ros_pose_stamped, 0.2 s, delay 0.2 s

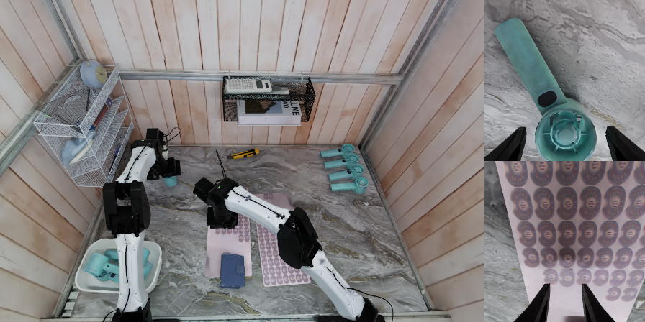R 323 85 35, 6 2 -100, 1 -100 -2, 37. L 539 315 56, 27 -7 -96, 11 -99 11, 80. Camera -93 48 896, 64 -3 -76, -2 -100 3
right_pose: {position: {x: 0.3228, y: 0.0854, z: 0.0350}, orientation: {x: -0.999, y: -0.002, z: -0.031, w: 0.008}}
right_gripper: {position: 0.0371}
left_pose: {position: {x: 0.5391, y: 0.3151, z: 0.0555}, orientation: {x: 0.988, y: 0.061, z: 0.136, w: 0.045}}
left_gripper: {position: 0.0805}

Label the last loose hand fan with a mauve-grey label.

right_pose: {position: {x: 0.3199, y: 0.0836, z: 0.0217}, orientation: {x: -1.000, y: -0.003, z: -0.025, w: -0.005}}
right_gripper: {position: 0.0361}
left_pose: {position: {x: 0.5408, y: 0.3134, z: 0.0326}, orientation: {x: 0.990, y: 0.062, z: 0.119, w: 0.044}}
left_gripper: {position: 0.0803}
